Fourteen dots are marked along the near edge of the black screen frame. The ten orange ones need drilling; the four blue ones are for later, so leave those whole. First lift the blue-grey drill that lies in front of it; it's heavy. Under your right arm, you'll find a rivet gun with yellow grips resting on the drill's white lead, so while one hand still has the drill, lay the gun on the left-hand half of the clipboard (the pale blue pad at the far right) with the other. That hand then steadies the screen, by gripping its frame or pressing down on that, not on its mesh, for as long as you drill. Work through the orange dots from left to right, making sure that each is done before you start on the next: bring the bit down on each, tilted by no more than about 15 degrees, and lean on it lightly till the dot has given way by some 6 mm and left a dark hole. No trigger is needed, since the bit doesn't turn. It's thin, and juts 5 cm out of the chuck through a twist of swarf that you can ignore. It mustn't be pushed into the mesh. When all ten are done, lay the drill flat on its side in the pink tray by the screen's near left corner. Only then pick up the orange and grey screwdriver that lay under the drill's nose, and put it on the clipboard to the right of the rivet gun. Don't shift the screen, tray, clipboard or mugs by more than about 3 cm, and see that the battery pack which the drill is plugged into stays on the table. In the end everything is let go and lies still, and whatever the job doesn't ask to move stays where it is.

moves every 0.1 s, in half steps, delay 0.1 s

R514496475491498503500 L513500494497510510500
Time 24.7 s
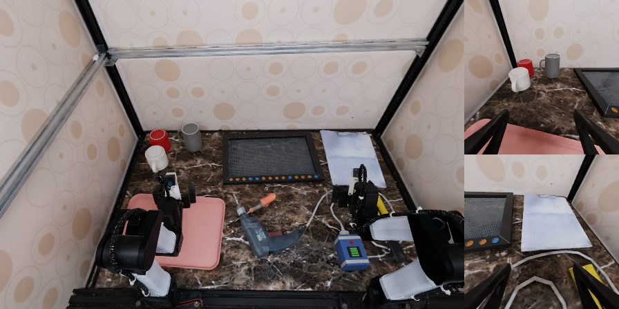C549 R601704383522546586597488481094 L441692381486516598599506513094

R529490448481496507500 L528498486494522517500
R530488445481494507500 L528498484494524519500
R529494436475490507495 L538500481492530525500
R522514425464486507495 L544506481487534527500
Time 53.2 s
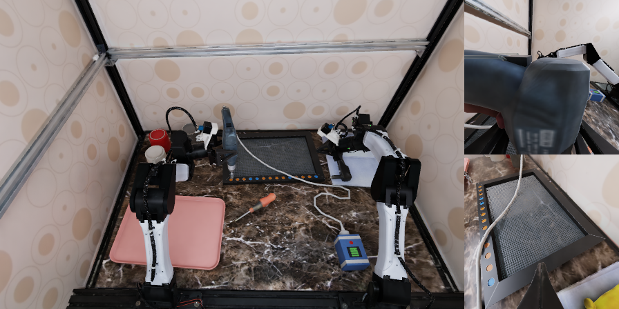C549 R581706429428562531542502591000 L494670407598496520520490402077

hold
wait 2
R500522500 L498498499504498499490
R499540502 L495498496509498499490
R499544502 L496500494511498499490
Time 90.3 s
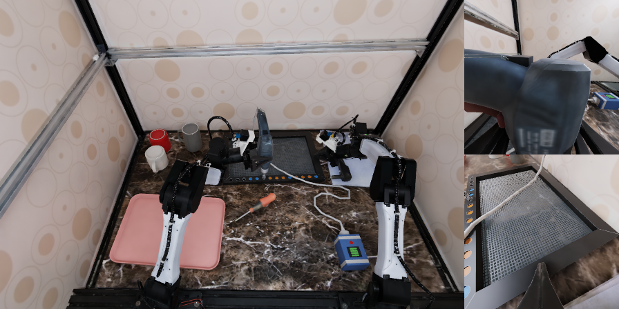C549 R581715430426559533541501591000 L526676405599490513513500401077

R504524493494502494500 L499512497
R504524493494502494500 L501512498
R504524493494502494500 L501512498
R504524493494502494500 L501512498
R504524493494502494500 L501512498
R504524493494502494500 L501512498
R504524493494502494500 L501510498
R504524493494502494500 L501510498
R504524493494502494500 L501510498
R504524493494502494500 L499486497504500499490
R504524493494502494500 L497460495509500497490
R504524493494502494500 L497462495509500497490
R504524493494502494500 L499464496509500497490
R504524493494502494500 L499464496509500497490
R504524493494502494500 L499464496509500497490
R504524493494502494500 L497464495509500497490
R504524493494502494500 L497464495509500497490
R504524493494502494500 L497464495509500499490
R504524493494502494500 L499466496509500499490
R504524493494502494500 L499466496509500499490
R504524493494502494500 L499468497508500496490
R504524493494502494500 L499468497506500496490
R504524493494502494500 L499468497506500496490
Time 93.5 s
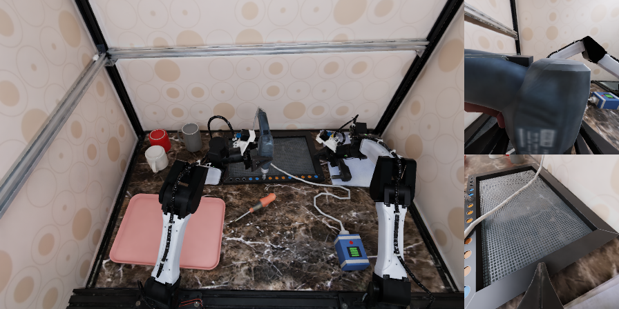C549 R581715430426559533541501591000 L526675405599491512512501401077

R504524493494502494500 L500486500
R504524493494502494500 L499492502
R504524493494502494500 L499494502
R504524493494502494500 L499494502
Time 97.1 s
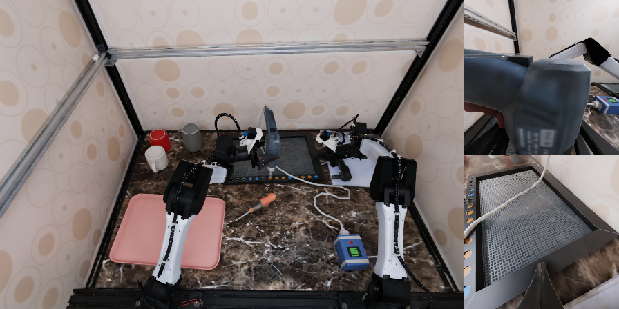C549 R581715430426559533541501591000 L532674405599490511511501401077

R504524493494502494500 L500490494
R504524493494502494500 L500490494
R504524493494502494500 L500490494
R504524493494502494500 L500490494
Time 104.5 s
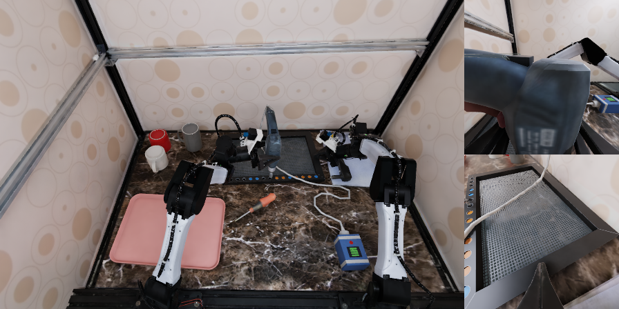C549 R581715430426559533541501591000 L532673404599489509509503400077

R504524493494502494500 L499498504
R504524493494502494500
R504524493494502494500
R504524493494502494500
R504524493494502494500 L510500501
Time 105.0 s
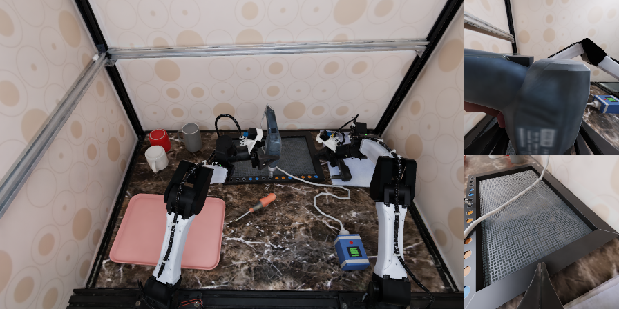C549 R581715430426559533541501591000 L532673404599489509510503401077

R504524493494502494500 L519498500500502500490
R504524493494502494500 L523496501
R504524493494502494500 L525500500
R504524493494502494500 L528512497495502503490
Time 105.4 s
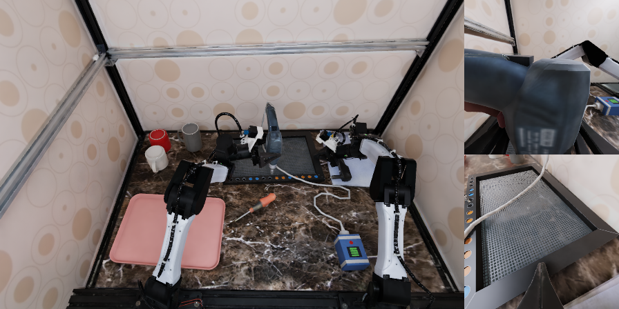C549 R581715430426559533541501591000 L533670405599487509510506401077

R504524493494502494500 L528522497492504504490
R504524493494502494500 L527524500491504503490
R504524493494502494500 L522524503492502504490
R504524493494502494500 L515530505490500505490
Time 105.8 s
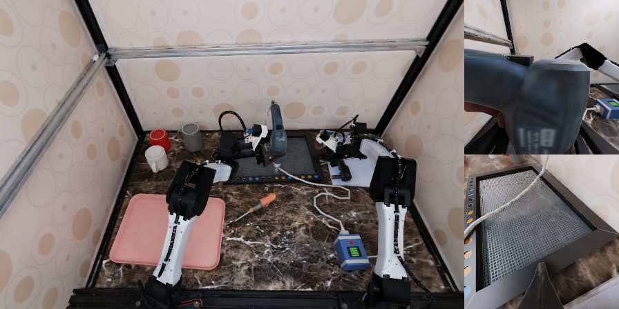C549 R581715430426559533541501591000 L537667404599486507508508401077

R504524493494502494500 L511540506487500506490
R504524493494502494500 L508542507487500506490
R504524493494502494500 L508540507490498505490
R504524493494502494500 L506538506490500505490
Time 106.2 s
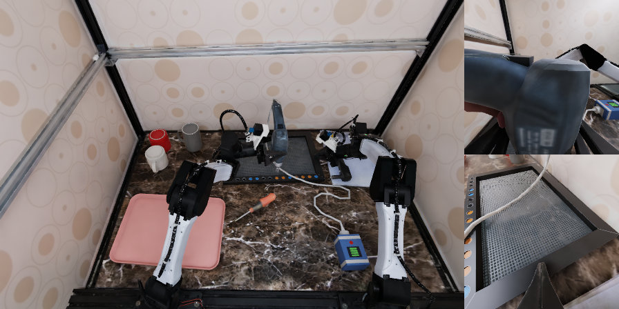C549 R581715430426559533541501591000 L538667404599486507508507401077

R504524493494502494500 L506538506490500505490
R504524493494502494500 L506538506490500505490
R504524493494502494500 L507534504492500504490
R504524493494502494500 L505530504495500503490
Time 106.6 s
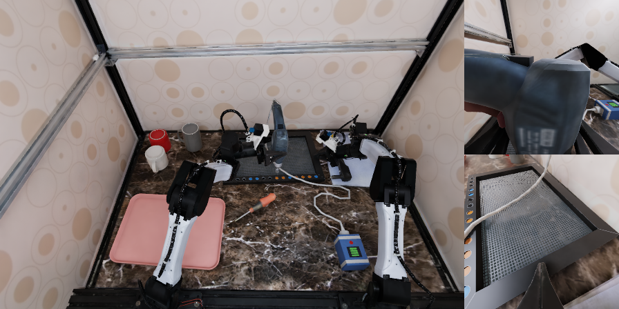C549 R581715430426559533541501591000 L538667404599487507508506400077

R504524493494502494500 L503528503
R504524493494502494500 L503524503
R504524493494502494500 L501518503
R504524493494502494500 L500508500
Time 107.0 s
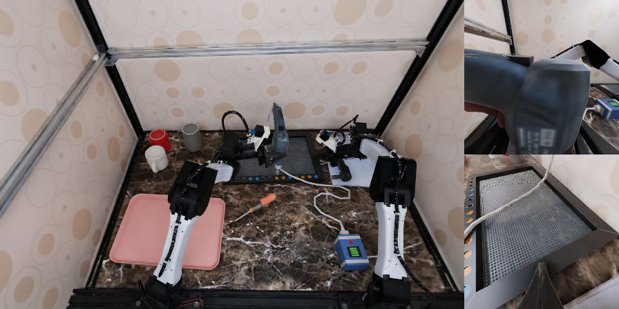C549 R581715430426559533541501591000 L538671405599489508508504400077

R504524493494502494500
R504524493494502494500 L499492497
R504524493494502494500 L499492497
R504524493494502494500 L499492497
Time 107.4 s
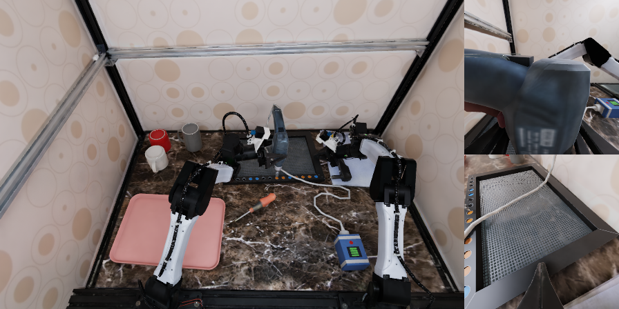C549 R581715430426559533541501591000 L539672405599489508508503400077

R504524493494502494500 L499492497
R504524493494502494500 L499492497
R504524493494502494500 L499492497
R504524493494502494500 L499492497
R504524493494502494500 L499492497
R504526493494502494500 L501504498500500500490
R504524493494502494500 L500514500497500501490
R504524493494502494500 L502522501
R504526493494502494500 L502528501495500503490
R504524493494502494500 L502532501493500502490
R504524493494502494500 L503538503492500504490
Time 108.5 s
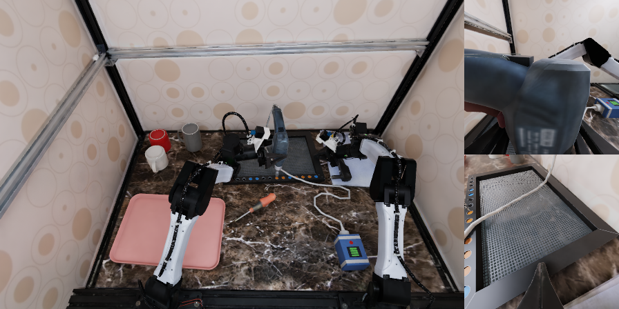C549 R581715430426559533541501591000 L539672405599489508508503400077

R504524493494502494500 L503544503491500503490
R504524493494502494500 L503546503490500505490
R504526493494502494500 L503540503491500503490
R504524493494502494500 L504532501492500504490
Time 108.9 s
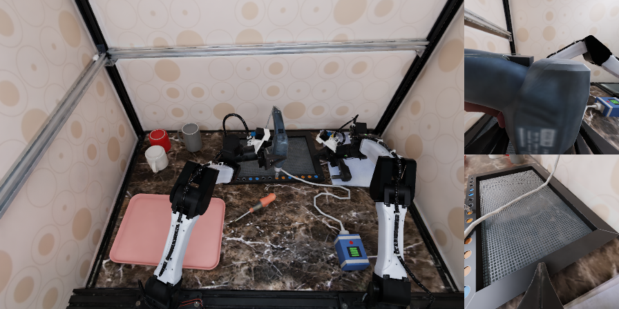C549 R581715430426559533541501591000 L539674405599489508508502400077

R504524493494502494500 L504532501492500504490
R504526493494502494500 L504532501492500504490
R504524493494502494500 L504532501492500504490
R504524493494502494500 L504532501492500504490
R504524493494502494500 L504532501492500504490
R504524493494502494500 L502530501492500504490
R504524493494502494500 L502530501492500504490
R504524493494502494500 L502530501492500504490
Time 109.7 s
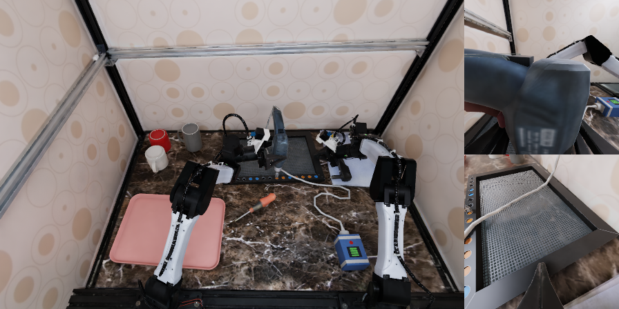C549 R581715430426559533541501591000 L539674405599489508508502400077

R504524493494502494500 L502528501492500504490
R504524493494502494500 L501526503492500504490
R504524493494502494500 L502524501492500504490
R504524493494502494500 L502522501492500504490
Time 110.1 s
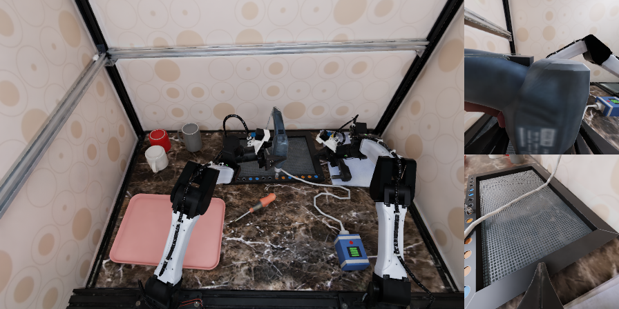C549 R581715430426559533541501591000 L539675405599489508508502400077

R504524493494502494500 L502518501492500504490
R504526493494502494500 L500516500492500504490
R504524493494502494500 L500514500495500503490
R504524493494502494500 L500514500495500503490
R504524493494502494500 L500514500495500503490
R504524493494502494500 L500512500495500503490
R504526493494502494500 L500512500495500503490
R504524493494502494500 L500512500495500503490
R504524493494502494500 L500512500495500503490
R504524493494502494500 L500512500495500503490
R504524493494502494500 L500512500495500503490
R504524493494502494500 L500512500
R504524493494502494500 L500512500
R504526493494502494500 L500512500
R504524493494502494500 L500512500
R504524493494502494500 L500510500
R504524493494502494500 L499486497500500500490
R504524493494502494500 L497462497508500496490
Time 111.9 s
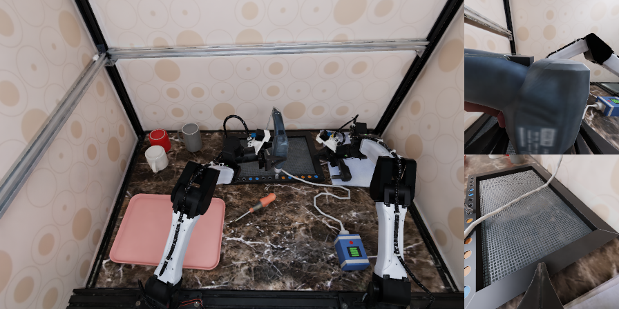C549 R581715430426559533541501591000 L539676405599489508509502400077

R504524493494502494500 L497464495508500496490
R504524493494502494500 L498464493509502497490
R504524493494502494500 L496464492509502497490
R504524493494502494500 L496464492509502497490
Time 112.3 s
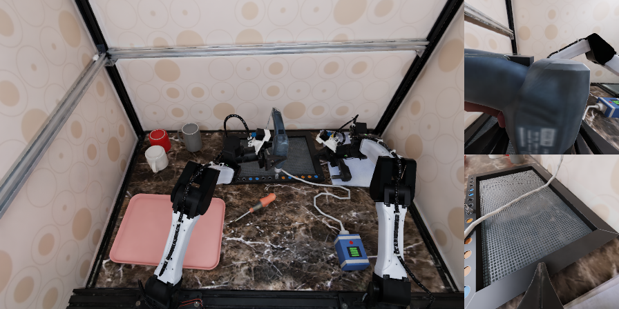C549 R581715430426559533541501591000 L539676406599490510510501400077

R504524493494502494500 L496464492509502497490
R504524493494502494500 L497464491509504497490
R504524493494502494500 L496466492510504495490
R504524493494502494500 L494466492510504495490
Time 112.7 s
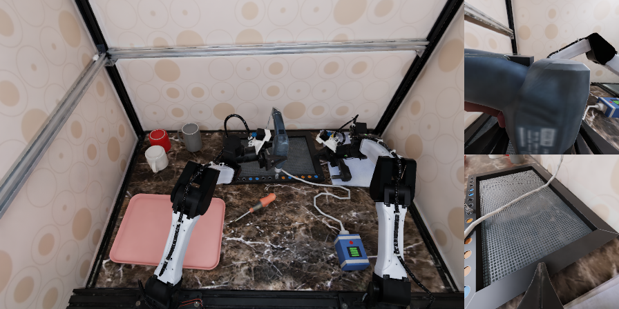C549 R581715430426559533541501591000 L539676406599490510510501400077

R504524493494502494500 L496466492510504495490
R504524493494502494500 L496468492508504496490
R504524493494502494500 L496468492508502496490
R504524493494502494500 L496468492508502496490
R504524493494502494500 L496470494508502496490
R504524493494502494500 L497470495508502496490
R504524493494502494500 L500470494508502496490
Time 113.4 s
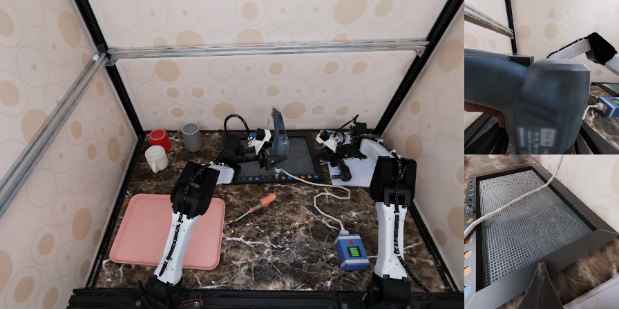C549 R581715430426559533541501591000 L539676406599490510510501400076

R504524493494502494500 L500470494508502496490
R504524493494502494500 L499472497506500496490
R504524493494502494500 L498472499506500496490
R504524493494502494500 L499474502506498496490
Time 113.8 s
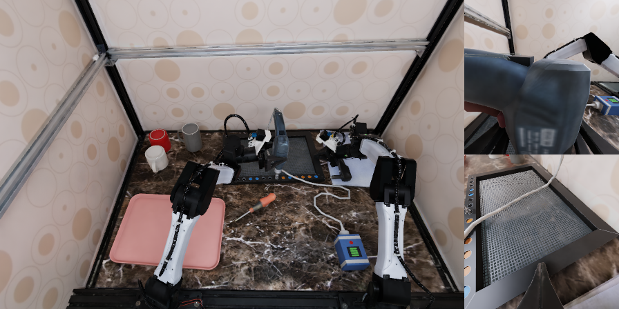C549 R581715430426559533541501591000 L539676404599491507507501400076

R504524493494502494500 L499474504508496494490
R504524493494502494500 L499474504508496494490
R504524493494502494500 L499474504508496494490
R504524493494502494500 L499474504508496494490
R504524493494502494500 L499476504508496496490
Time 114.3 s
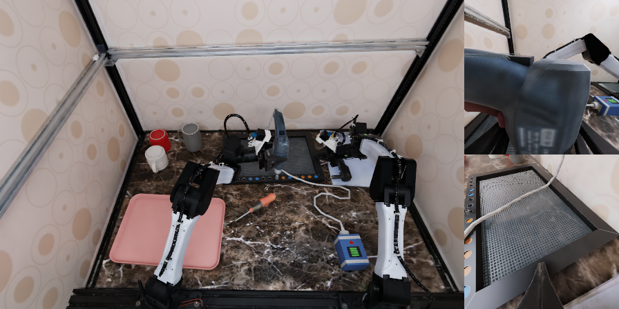C549 R581715430426559533541501591000 L539676404599491507507500400076

R504524493494502494500 L498480506508496496490
R504524493494502494500 L498486506507496498490
R504524493494502494500 L498494506505496497490
R504524493494502494500 L500500506
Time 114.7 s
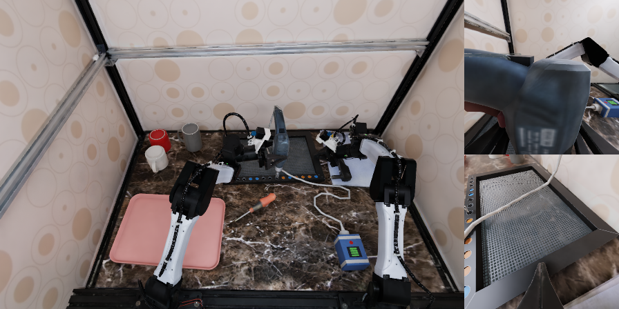C549 R581715430426559533541501591000 L539672404599489507507503400076

R504524493494502494500 L500504506
R504524493494502494500 L501504504
R504524493494502494500 L501506503
R504524493494502494500 L501506503
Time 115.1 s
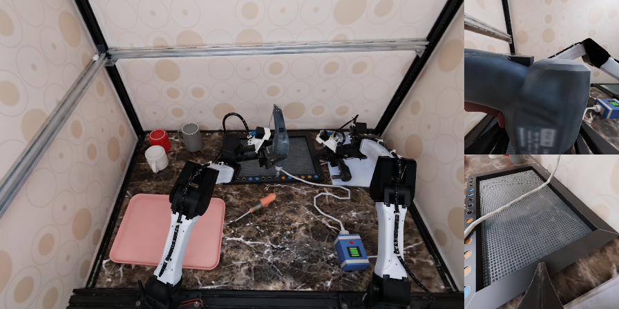C549 R581715430426559533541501591000 L539672404599488508508503400076

R504524493494502494500 L501506503
R504524493494502494500 L501506503
R504524493494502494500 L502506501
R504524493494502494500 L499506502
R504524493494502494500 L499506502
R504524493494502494500 L511504499
R504524493494502494500 L521502499499504502490
R504524493494502494500 L523500499
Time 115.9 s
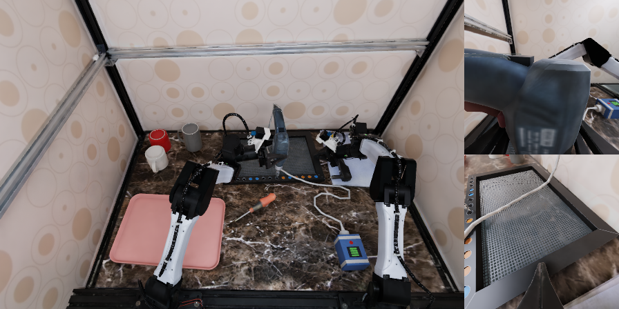C549 R581715430426559533541501591000 L539672405599488508509504400076

R504526493494502494500 L528500498
R504524493494502494500 L530510497496504501490
R504524493494502494500 L528518497493504502490
R504526493494502494500 L527522500491504503490
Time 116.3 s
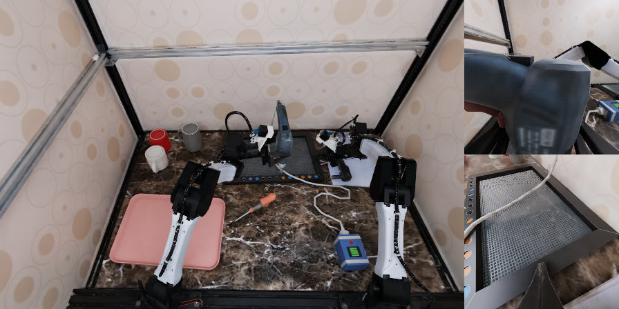C549 R581715430426559533541501591000 L542668404599486506507508401076

R504524493494502494500 L523528505490502505490
R504524493494502494500 L518534508488500505490
R504524493494502494500 L511540510487500506490
R504524493494502494500 L510544509486500506490
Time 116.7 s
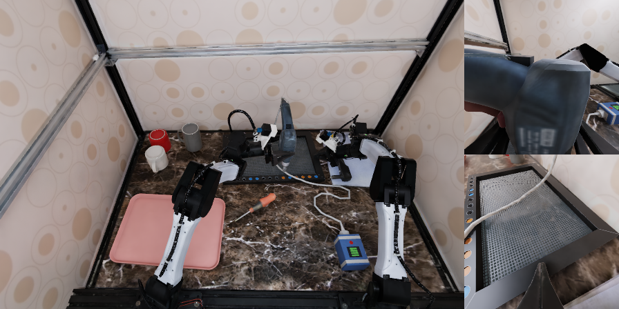C549 R581715430426559533541501591000 L544666403599485504506510401076

R504524493494502494500 L509544511486500506490
R504524493494502494500 L509542511486500504490
R504524493494502494500 L508540509488500505490
R504524493494502494500 L506536506488500505490
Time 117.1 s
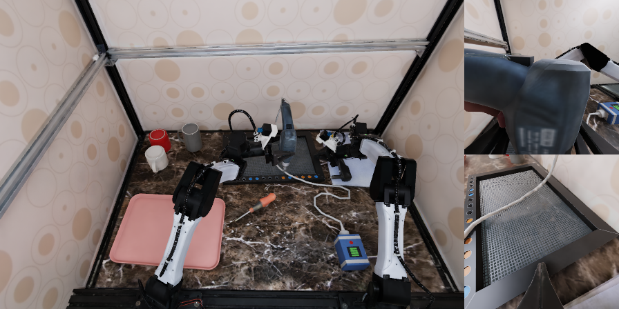C549 R581715430426559533541501591000 L545667404599486505506509401076

R504524493494502494500 L506526502491500503490
R504524493494502494500 L503510499
R504524493494502494500 L501498496
R504524493494502494500 L499492496
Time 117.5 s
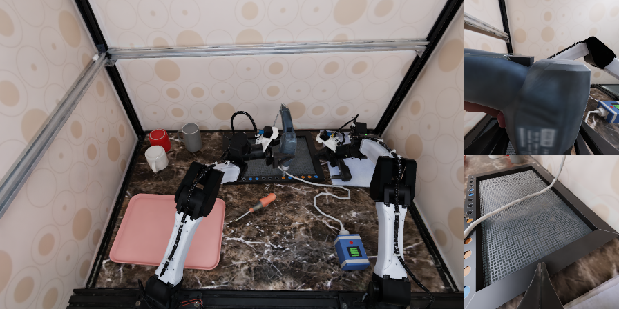C549 R581715430426559533541501591000 L546672405599489506507503400076

R504524493494502494500 L497492495
R504524493494502494500 L497492495
R504524493494502494500 L497492495
R504524493494502494500 L497492495
R504524493494502494500 L497492495
R504524493494502494500 L497494495
R504524493494502494500 L499494496
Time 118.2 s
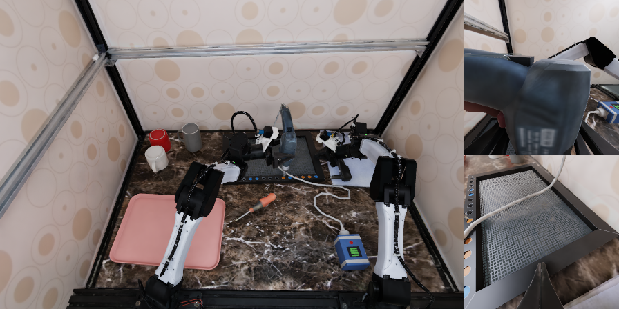C549 R581715430426559533541501591000 L546672405599488506506503400076

R504524493494502494500 L499496497
R504524493494502494500
R504524493494502494500
R504524493494502494500
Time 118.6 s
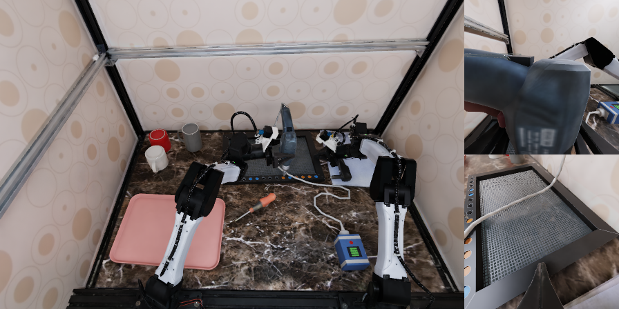C549 R581715430426559533541501591000 L546671405599488506507504400076

R504524493494502494500 L499500496
R504524493494502494500 L499500496
R504524493494502494500 L500500494
R504524493494502494500 L499498496
R504524493494502494500 L499498496
R504524493494502494500 L499494496
R504524493494502494500 L499494496
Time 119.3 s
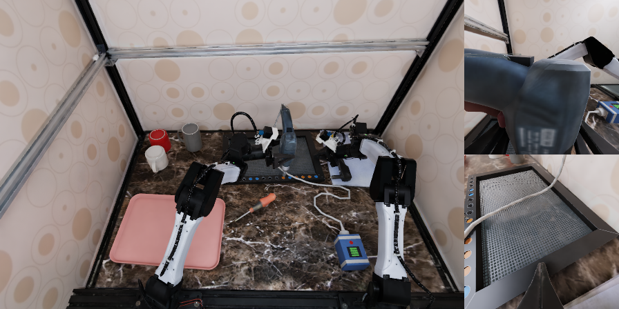C549 R581715430426559533541501591000 L546672404599488506506504400076

R504524493494502494500 L499494497
R504524493494502494500 L499492497
R504524493494502494500 L501490498
R504524493494502494500 L501490498
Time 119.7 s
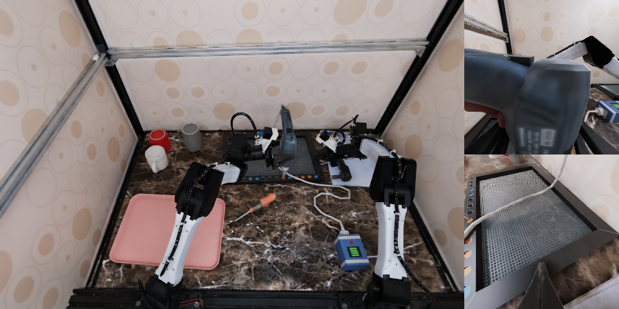C549 R581715430426559533541501591000 L545673404599488506506503400076

R504524493494502494500 L501490498
R504524493494502494500 L501490498
R504524493494502494500 L501492498
R504524493494502494500 L501492498
R504524493494502494500 L500502500499500502490
R504524493494502494500 L501512503497500501490
R504524493494502494500 L501520503
R504524493494502494500 L501526503495500503490
R504524493494502494500 L503530503494500504490
R504524493494502494500 L503536503492500504490
R504524493494502494500 L503542505492500504490
R504524493494502494500 L503548505490500505490
R504524493494502494500 L503546505490500505490
R504524493494502494500 L503546505490500505490
R504524493494502494500 L503546505490500505490
R504524493494502494500 L503546505490500505490
R504524493494502494500 L503546505490500505490
R504524493494502494500 L503544505490500505490
R504524493494502494500 L503542505492500504490
R504524493494502494500 L503540505492500504490
R504524493494502494500 L503536505492500504490
R504524493494502494500 L503528503495500503490
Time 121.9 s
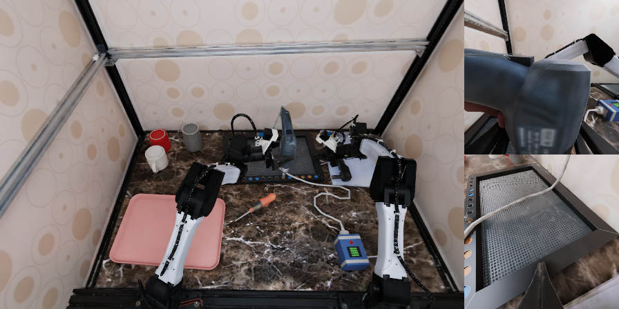C549 R581715430426559533541501591000 L545674404599489506506502400076

R504524493494502494500 L503528503495500503490
R504524493494502494500 L503526503494500504490
R504524493494502494500 L503524503494500504490
R504524493494502494500 L503522503494500504490
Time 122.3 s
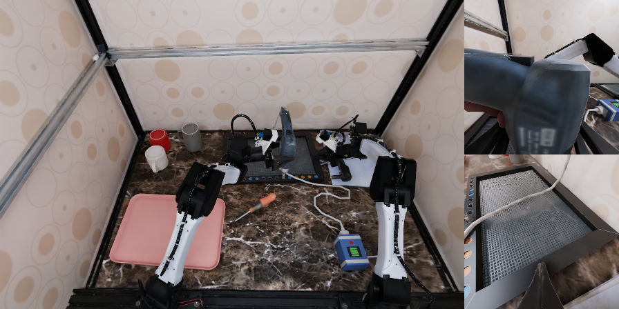C549 R581715430426559533541501591000 L545675404599488506506503400076

R504524493494502494500 L501520503494500504490
R504524493494502494500 L501518503495500503490
R504524493494502494500 L501514503495500503490
R504524493494502494500 L501512503495500503490
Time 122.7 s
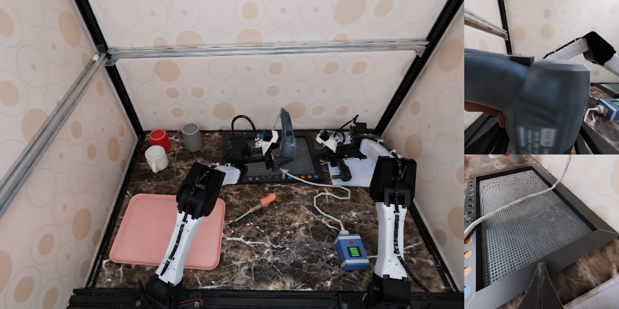C549 R581715430426559533541501591000 L546676404599489506506503400076

R504524493494502494500 L501512504495500503490
R504524493494502494500 L501512503
R504524493494502494500 L499512502
R504524493494502494500 L500512500
R504524493494502494500 L500512500
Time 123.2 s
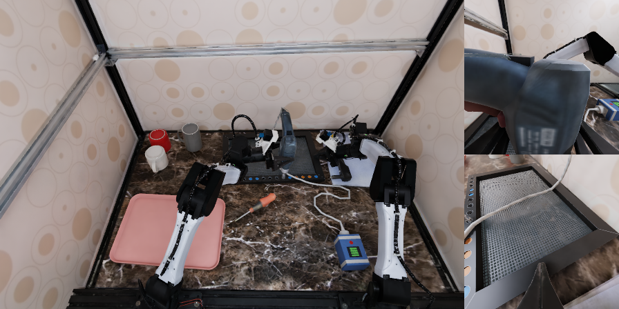C549 R581715430426559533541501591000 L546676404599489506506502400076

R504524493494502494500 L499510502
R504524493494502494500 L499510502
R504526493494502494500 L500510500
R504524493494502494500 L500510500
R504524493494502494500 L498486499503500499490
R504524493494502494500 L497462497508498496490
R504524493494502494500 L497462497508498496490
R504524493494502494500 L497464497508498496490
R504526493494502494500 L497464497508498496490
R504526493494502494500 L497464497508498496490
R504524493494502494500 L497464497508498496490
R504524493494502494500 L496464499508498496490
R504524493494502494500 L497466497508498496490
R504524493494502494500 L497466497508498496490
R504524493494502494500 L497468497508500496490
R504524493494502494500 L497468497508500496490
R504524493494502494500 L496468499506500496490
R504524493494502494500 L496470499506500496490
R504524493494502494500 L496470499506500496490
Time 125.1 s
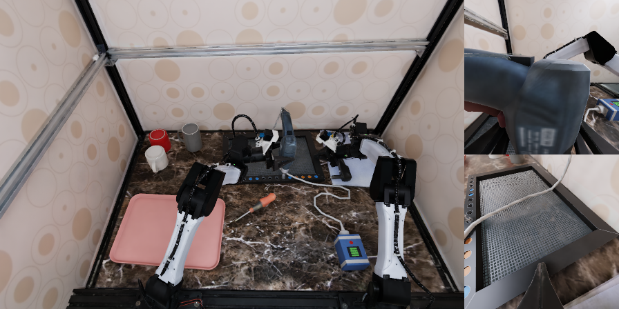C549 R581715430426559533541501591000 L546676404599489506506502400076

R504524493494502494500 L497470497506500496490
R504524493494502494500 L497472497506500496490
R504524493494502494500 L497472497506500496490
R504524493494502494500 L497472497506500496490
R504524493494502494500 L499474496506500496490
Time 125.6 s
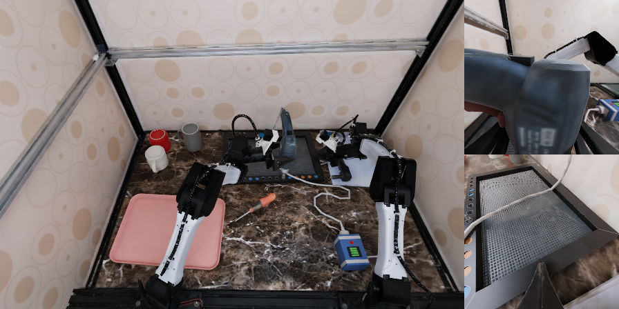C549 R581715430426559533541501591000 L546676404599489506506502400076

R504524493494502494500 L499474496506500496490
R504524493494502494500 L499474497508500496490
R504524493494502494500 L498474499508500496490
R504524493494502494500 L499476497508500496490
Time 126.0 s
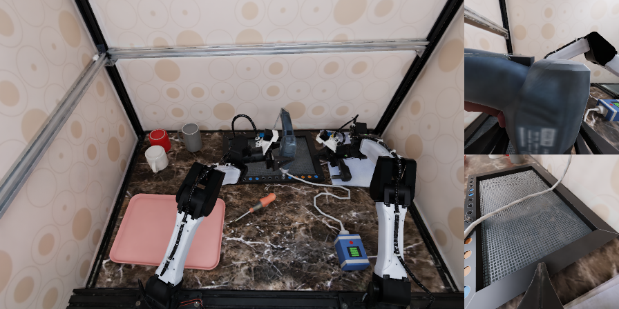C549 R581715430426559533541501591000 L546676404599489506507501400076

R504524493494502494500 L501480498505500497490
R504524493494502494500 L501484498
R504524493494502494500 L500490500
R504524493494502494500 L499494502
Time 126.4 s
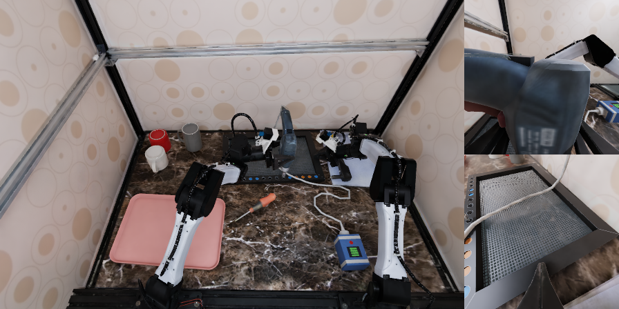C549 R581715430426559533541501591000 L546673404599489506507503400076

R504526493494502494500
R504524493494502494500
R504524493494502494500 L509480499503502499490
R504524493494502494500 L516462497
R504524493494502494500 L534456498503504499490
R504524493494502494500 L551454498503506497490
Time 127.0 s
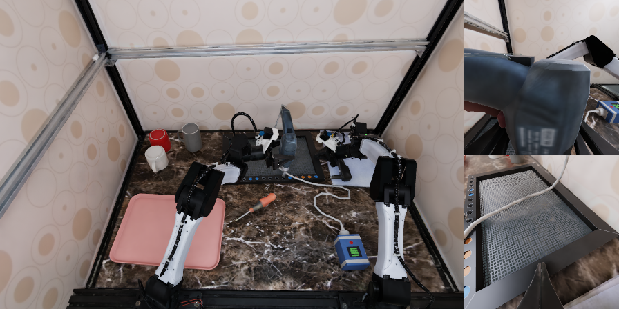C549 R581715430426559533541501591000 L546672404599489506506503400076

R504524493494502494500 L547460496503506497490
R504524493494502494500 L549482497
R504524493494502494500 L545510504495504503490
R504524493494502494500 L542528514492500504490
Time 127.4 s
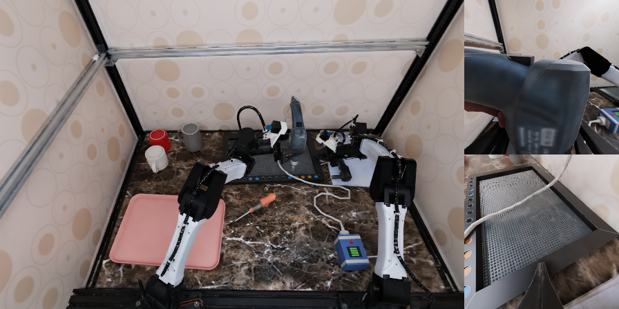C549 R581715430426559533541501591000 L552663402599485501503509400076

R504524493494502494500 L534538519490500505490
R504524493494502494500 L526562523490498505490
R504524493494502494500 L524584524485496508490
R504524493494502494500 L523602526482496509490
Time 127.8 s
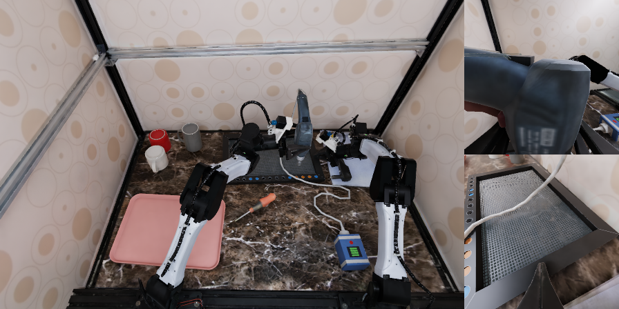C549 R581715430426559533541501591000 L556656401598482498500513401076

R504524493494502494500 L521600526482496509490
R504524493494502494500 L520596523484496510490
R504524493494502494500 L519586521487496508490
R504524493494502494500 L517580520487496506490
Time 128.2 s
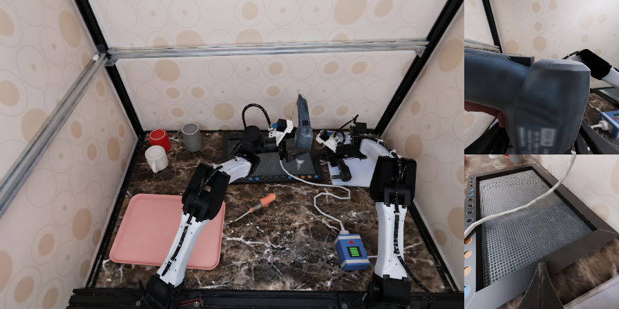C549 R581715430426559533541501591000 L557661402599484498500511401076

R504524493494502494500 L515578519487496506490
R504524493494502494500 L515576519487496506490
R504524493494502494500 L515574519490496505490
R504524493494502494500 L515572518490496505490
